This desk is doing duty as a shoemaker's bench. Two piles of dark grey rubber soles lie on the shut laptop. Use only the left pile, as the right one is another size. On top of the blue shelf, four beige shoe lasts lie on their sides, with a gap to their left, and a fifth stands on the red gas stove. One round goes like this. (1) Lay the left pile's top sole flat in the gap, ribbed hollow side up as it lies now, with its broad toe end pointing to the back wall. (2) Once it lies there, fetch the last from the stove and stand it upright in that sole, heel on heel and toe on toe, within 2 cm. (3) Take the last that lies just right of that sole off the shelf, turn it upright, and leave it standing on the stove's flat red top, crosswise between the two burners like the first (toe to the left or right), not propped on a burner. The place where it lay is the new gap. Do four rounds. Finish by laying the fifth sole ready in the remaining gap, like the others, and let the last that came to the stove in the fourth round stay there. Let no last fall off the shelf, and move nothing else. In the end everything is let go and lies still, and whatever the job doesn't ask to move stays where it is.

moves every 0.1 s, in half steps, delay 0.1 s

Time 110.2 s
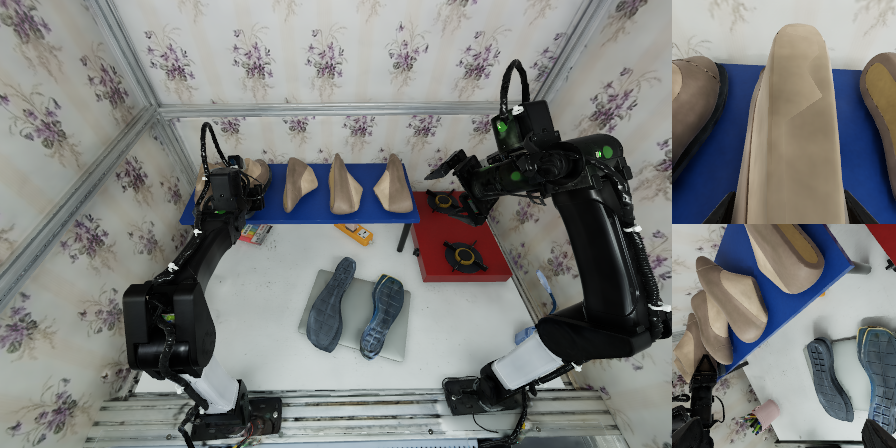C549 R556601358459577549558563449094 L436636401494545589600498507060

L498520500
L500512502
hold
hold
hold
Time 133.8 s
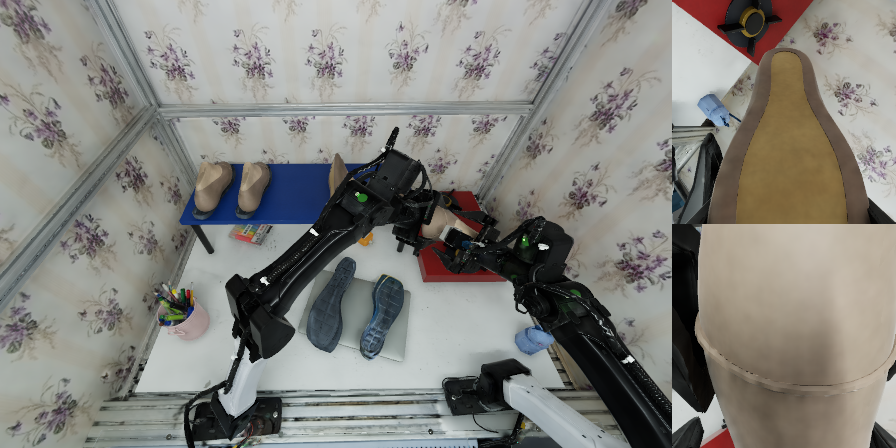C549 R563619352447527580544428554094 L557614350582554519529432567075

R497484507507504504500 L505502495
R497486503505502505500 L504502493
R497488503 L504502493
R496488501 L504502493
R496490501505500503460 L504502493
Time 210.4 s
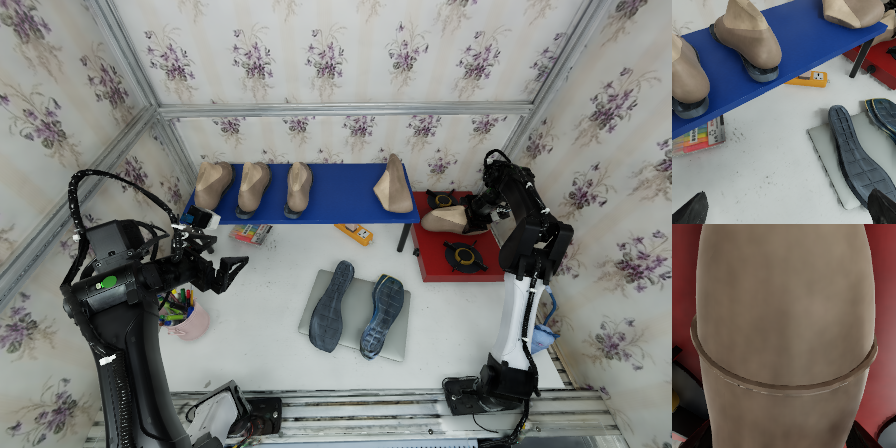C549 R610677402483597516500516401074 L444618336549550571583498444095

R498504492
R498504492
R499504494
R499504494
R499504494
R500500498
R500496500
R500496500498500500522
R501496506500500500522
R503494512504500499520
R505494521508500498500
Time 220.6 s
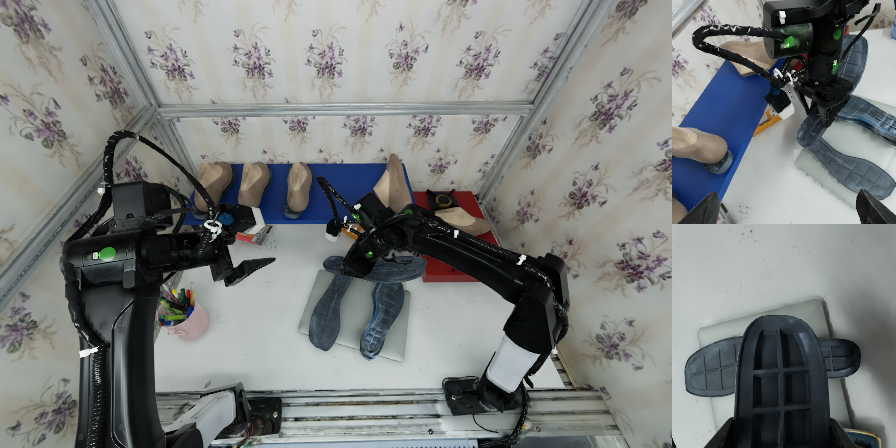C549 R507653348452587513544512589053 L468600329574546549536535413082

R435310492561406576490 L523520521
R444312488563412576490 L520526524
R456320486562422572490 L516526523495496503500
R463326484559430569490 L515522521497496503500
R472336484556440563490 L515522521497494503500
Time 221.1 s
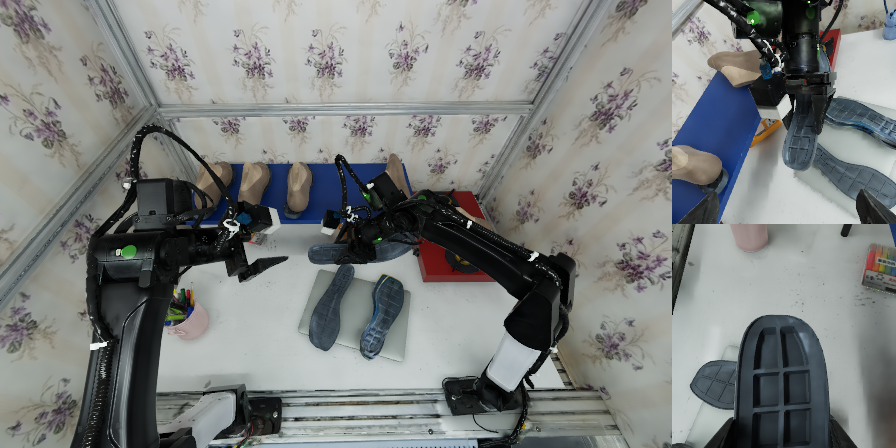C549 R499637348426568500495495600053 L474602331575547546531537412082

R478342483551448560490 L515522521497496503500
R482354484546456555490 L513520520497496503500
R486362485542462550490 L511520520497496503500
R489370486535470545490 L510522518495496503500
R489380488530476542490 L510524518494496501500
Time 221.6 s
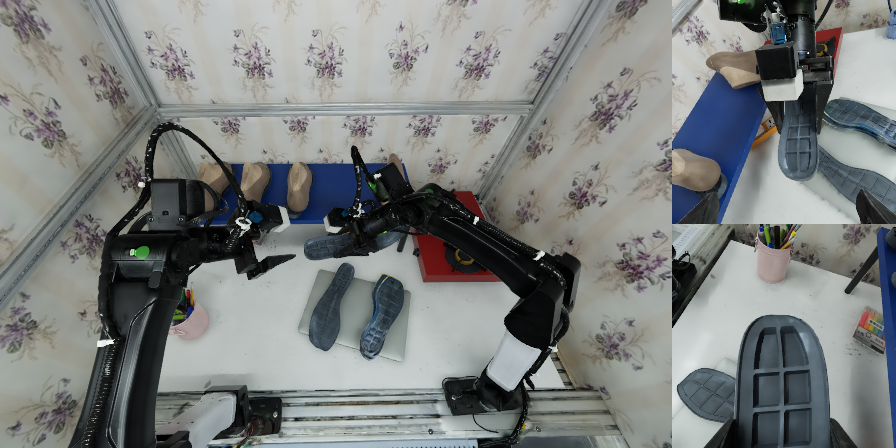C549 R497629347419558494478479595053 L477603333575547546531537412082

R491390488525482537490 L510522516494496501500
R493394489523484536490 L508524517494496501500
R493396489522486534490 L506518515
R493396489520486534490 L503518514
R493402489520486532490 L503516512
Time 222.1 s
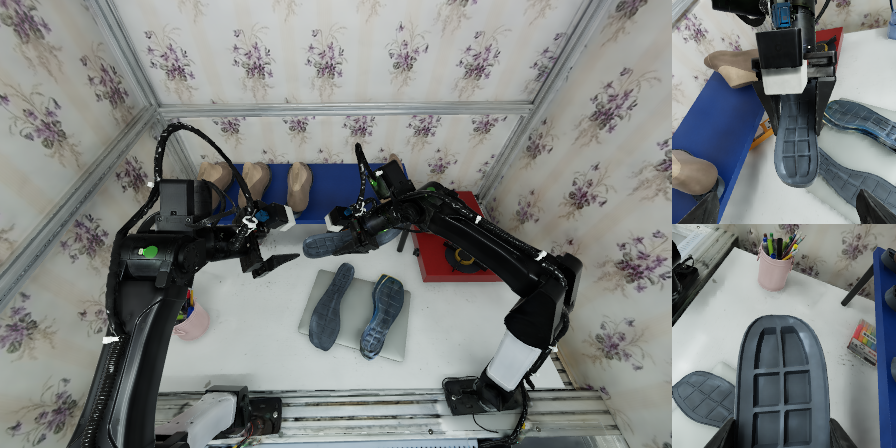C549 R496625348416554493476475594053 L478604334575547547532536412082

R495416487516488527490 L502518510
R496444484510490518490 L502518510
R495478489502494510490 L502518510
R495506497 L502516508
R497518503 L499510506
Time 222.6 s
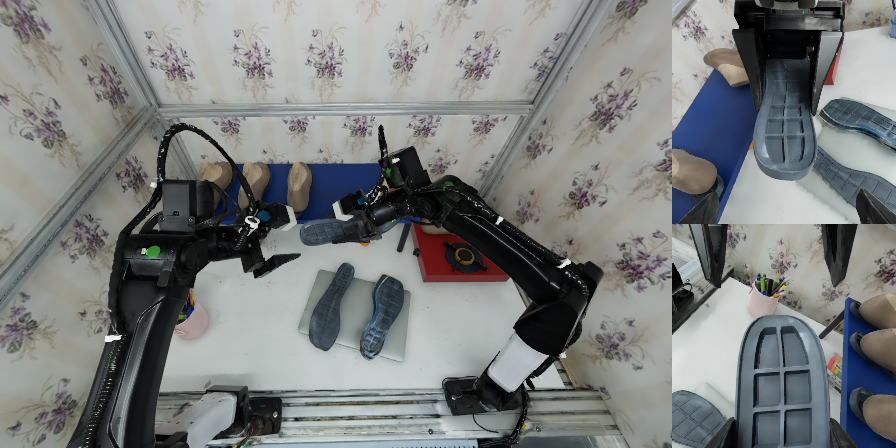C549 R496612345410543493475463589053 L478606335574548546532535412082

R499520502495502495490 L499506504
R499520502495502495490
R499520502495502495490
R499520502495502495490
R499520502495502495490
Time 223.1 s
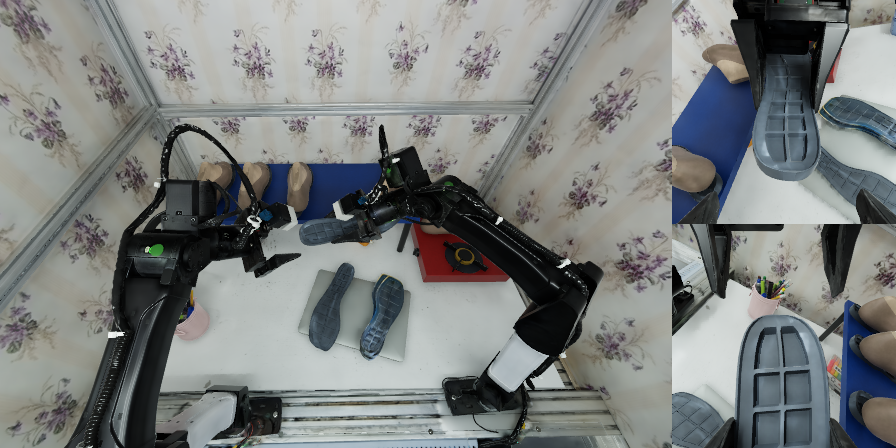C549 R496613345410543493475463590053 L478606335574549546532535412082

R499516504495502495490
R499512504
R499510504
R500508502
hold
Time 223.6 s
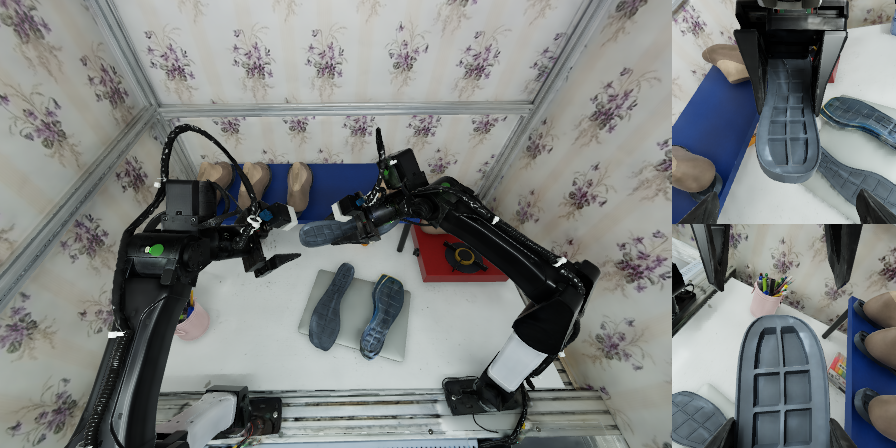C549 R495615346410544492475465590053 L478607335574549546532535412082

hold
hold
hold
R500496500
R500496500
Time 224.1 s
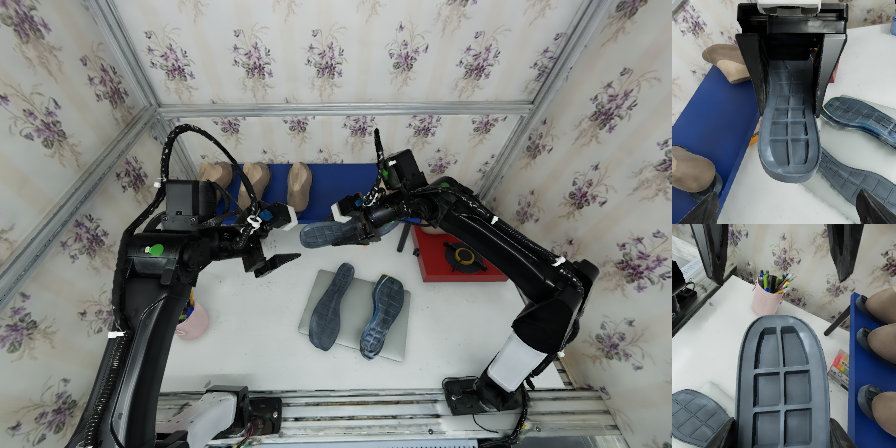C549 R496615346411545492475466591053 L478607335574549546532535412082

R500494500
R500494500
R500494500
R500494500
R498494500 L513508505502500500500
R500494500 L527516510504500499500
R500496500 L542522521
L546516530508498500500
L541506536510494500500
L534506539510492500500
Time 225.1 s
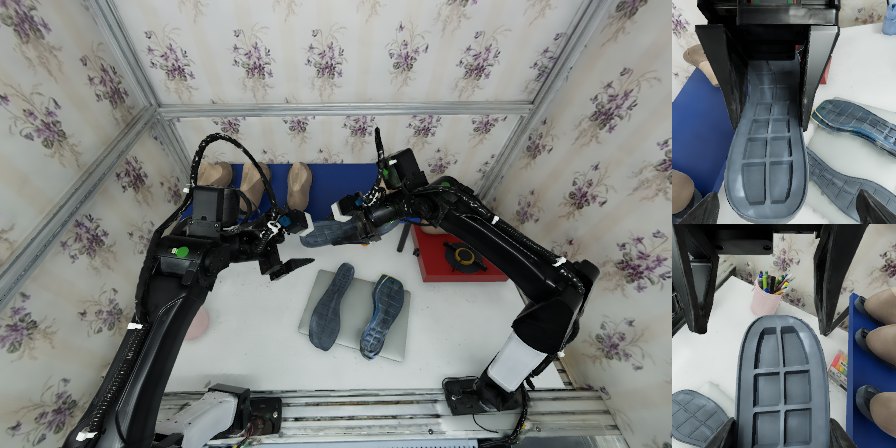C549 R496615346411545492475466591053 L486613337575550542529533410082

L523504538508492500500
L518504533508492498500
L510498524506492499500
L504494518506494499500
L501488512506494499500
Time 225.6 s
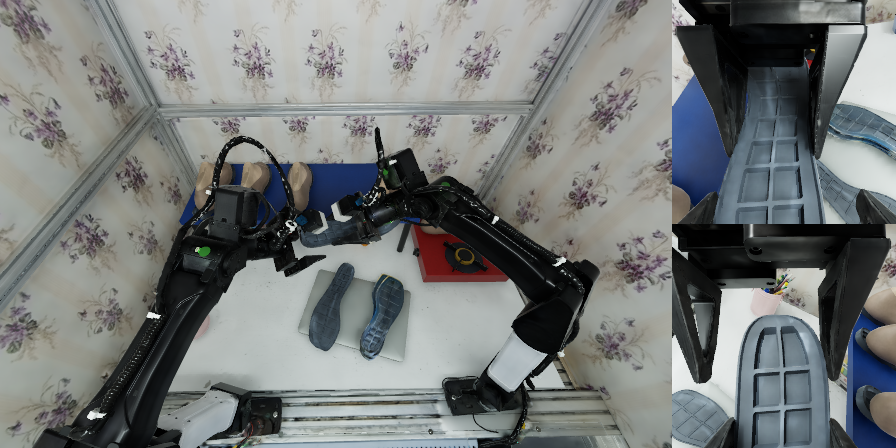C549 R496615346411545492475466591053 L491615341575549545530535411082

L500490510506496499500
L500492508
L500492508
L499496506502498501460
L501496504502498501460
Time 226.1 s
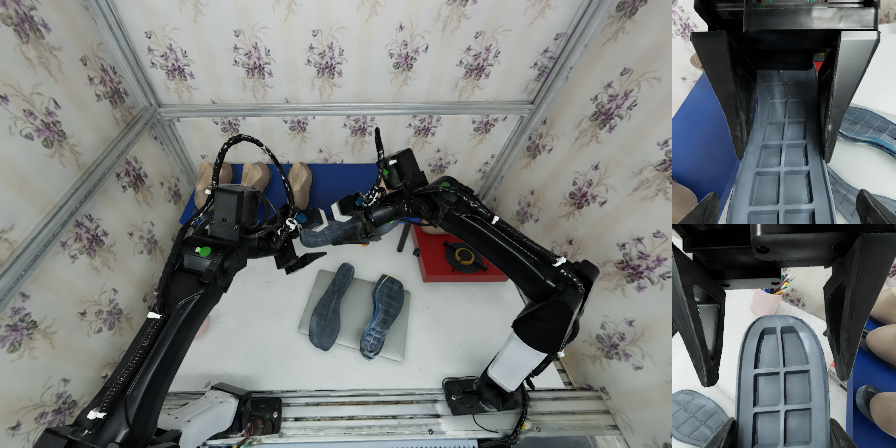C549 R496615346411545492475466591053 L491615342574548547532536412062

L500498502500500500460
L501498498500502500460
L501498498500502500460
L501498498500502500460
hold
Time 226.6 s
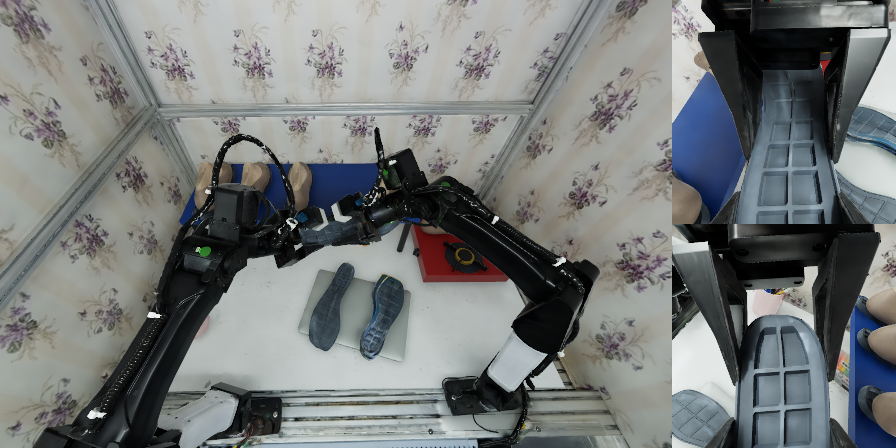C549 R496615346411545492475466591053 L490614343574548548532537413054

hold
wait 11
R499500502502500501524
R499500502502500501524
R499500502502500501521
R505508495 L503490503
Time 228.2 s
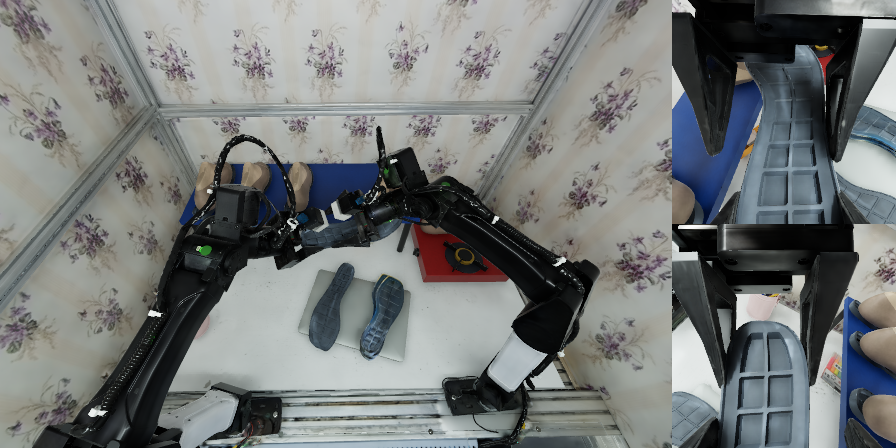C549 R495613347410543493476463590075 L490616342573550546532535412054

R505510495 L503488503
R504508493 L503488503
R503508493 L503488503
R528494496 L501488504
R551482499 L501490504
R585464503495500497500 L501490504
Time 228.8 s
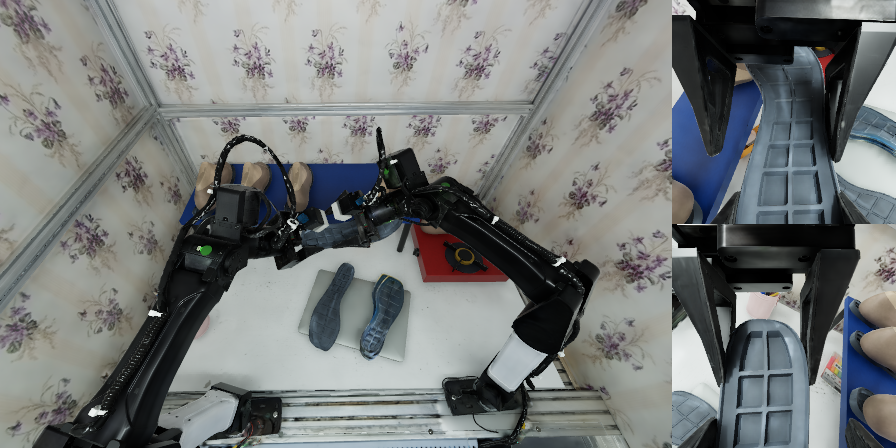C549 R496614347410543494476463590075 L490616342573550546531535412054

R610444503493500497500 L501490504
R607444527476518495520 L500494502
R596458542457534493520 L498496500
R578488552437550492511 L502498518496486501490
R565514567422560491500 L506500536490476502490
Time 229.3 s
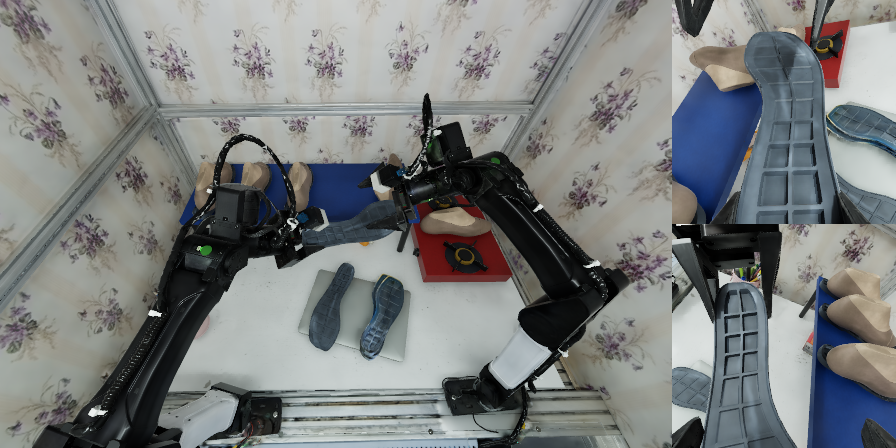C549 R516603356410544506490467594094 L491615342574549546531536412054

R562532582412570492500 L513502567484454502490
R566538591410576494500 L512504596480434501490
R574538590413580497500 L512506612480414494490
R579534584416582501500 L507506621483400490490
R582538582417584505500 L504504616490394482490
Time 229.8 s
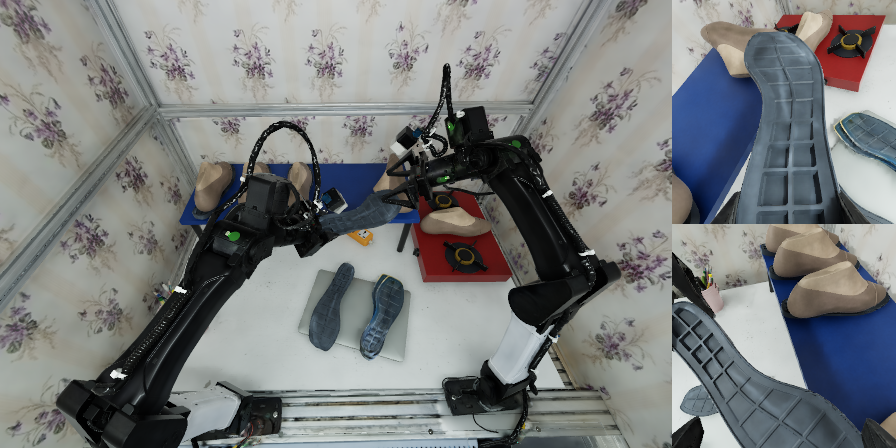C549 R530603373417551524532507594094 L498617352562555556551527418054

R586544579418584509500 L503498610499392476490
R589556576418584511500 L497496595507398470490
R591562573421584512500 L495490583513404468490
R593568567423586514500 L491484568519412467490
R596572562423586514500 L489484558521420468490
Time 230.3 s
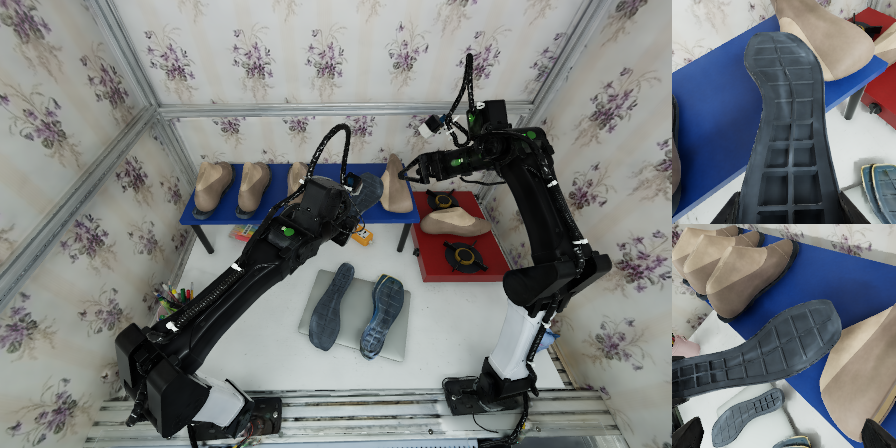C549 R550610389433561542573546550094 L507623366532554577587514454054

R599576557425588515500 L484482547522430470490
R603580554428588517500 L482484539521438475490
R604592544428588517500 L479488532520446479490
R606594539432588518500 L477492526517454484490
R606598533434590517500 L474494520514464491490
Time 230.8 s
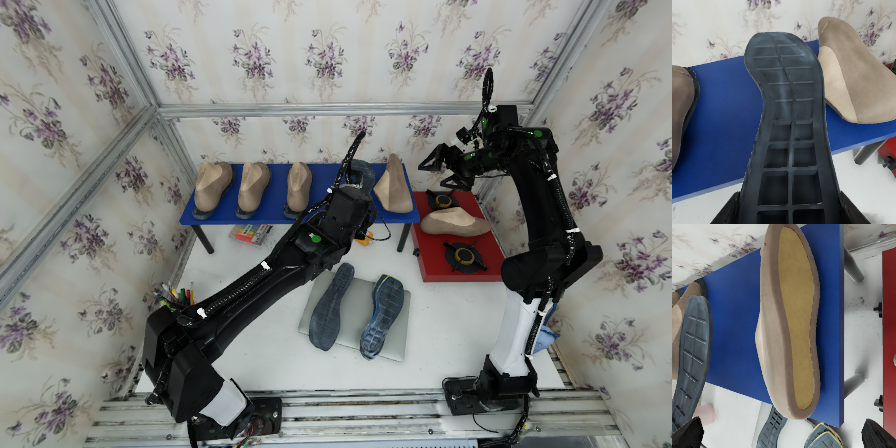C549 R570622399450573547578561486094 L510622370518544588598503478054

R607602529434590517500 L471498517509470496490
R607610520434592515500 L469502515508476500490
R608618514434592515500 L472506513505478503490
R604606505442586513500 L474508512505480503490
R598594498447582512500 L476508510503482505490
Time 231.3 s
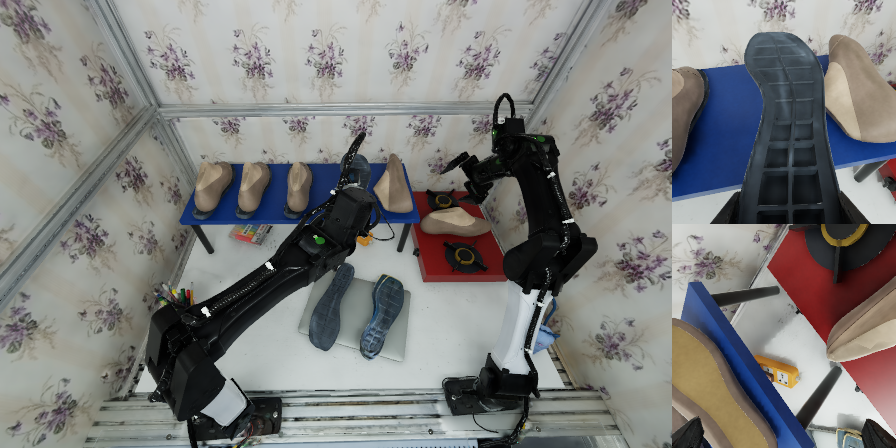C549 R589636403466583544552555435094 L509620371515541590599500484054

R586586492453574511500 L479506507503486505490
R575584489457568510500 L485502506503490503490
R563576488461558507500 L490500502502494501490
R554572485464550506500 L496500501
R544566486468540505500
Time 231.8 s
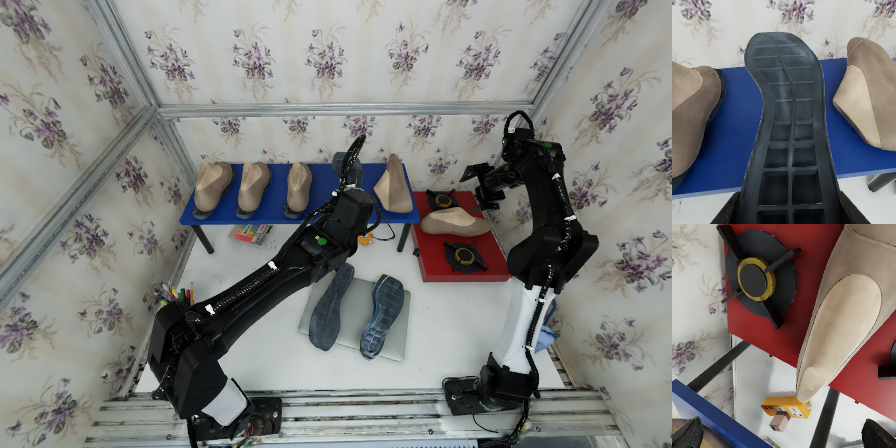C549 R603646403478590538516542411094 L506621373508540591600502491054

R536556486472532504500
R523544484478522503500
R513538487482514502500
R507534488484508502500
R506534488486506501500
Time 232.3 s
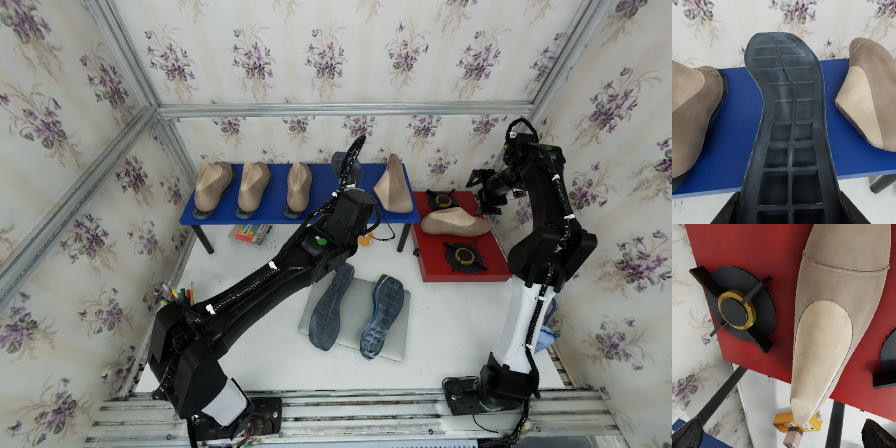C549 R608649402481592535502536407094 L506621373507539592600502492054

R506532488485504499500
R506534488485504499500
R506528490488502501500
R504522493490502500500
R503512495494502501500
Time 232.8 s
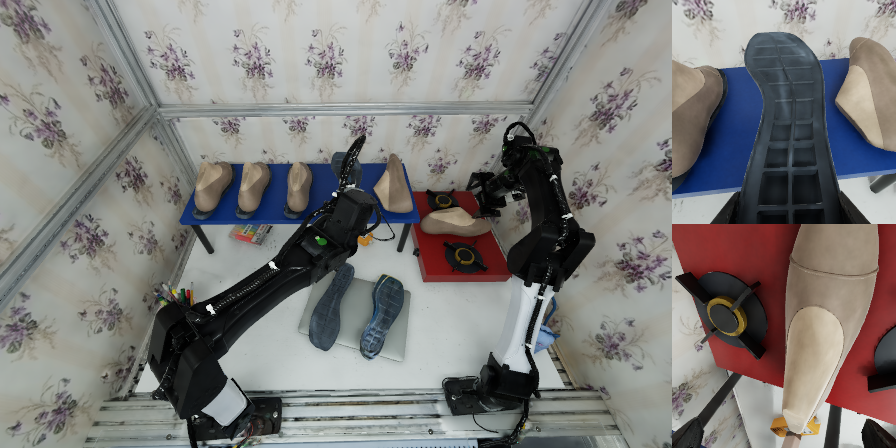C549 R608653401482593531500532405094 L506621373507540592600502492054

hold
R500492500
R500490502
R500490502
R500490502
R500490502
R500492502
R500492502
R500492500
R498492500
R498494500 L500510525
R498494500 L501520547498500500490
R498494500 L499538576
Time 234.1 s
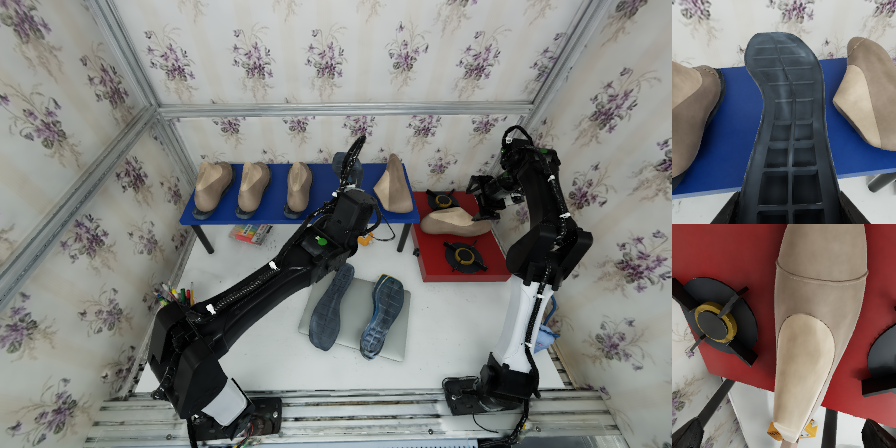C549 R609655401482594529499529404094 L507623374508540591600501490054

R498494500 L492546598
R498494499 L489536595500500500490
R498494499 L493520584505502497490
R500496498 L500508562509502494490
L501504549511502493490
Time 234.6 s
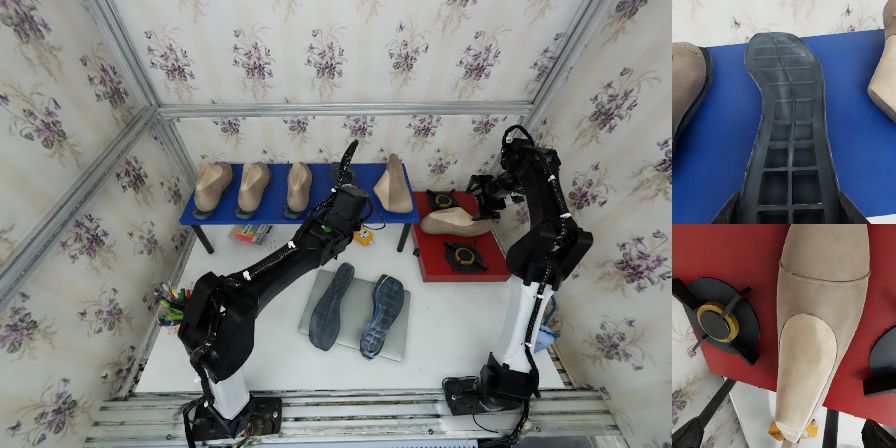C549 R609654401482594529499530405094 L505638388505546588600504492054

L502512534511502495490
L498526527509502496490
R500506498 L494536520506500499490
R500506498 L494538518
R500504500 L493522516
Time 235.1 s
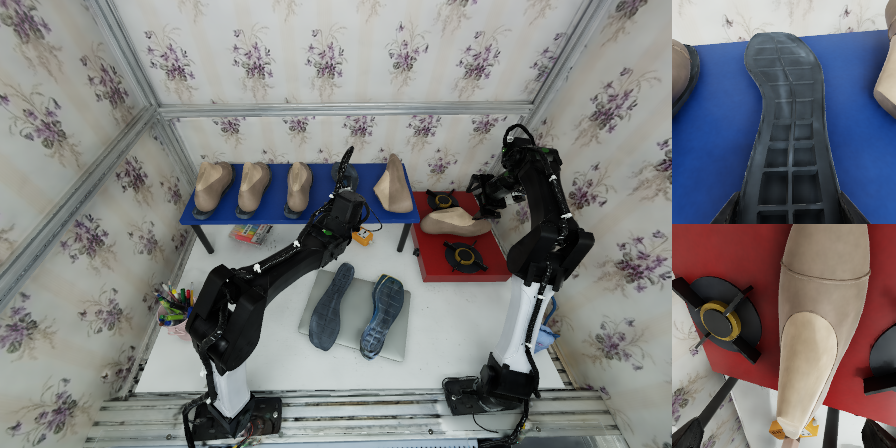C549 R609654401482594530499530405094 L506643391508544590600502490054

L493506514
L491500512
L491500512
L490502510
L492504510
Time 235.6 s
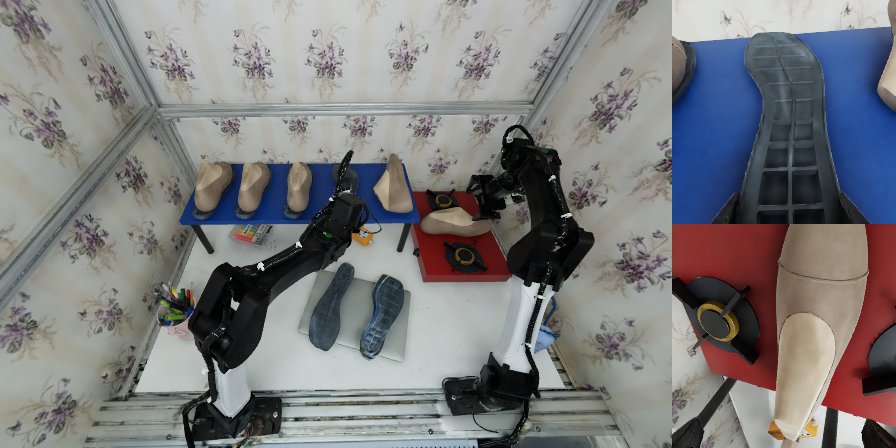C549 R609654401482594529499530405094 L505644392508542590600501491054

L495504505
L499504502
hold
R500504498
R500506498
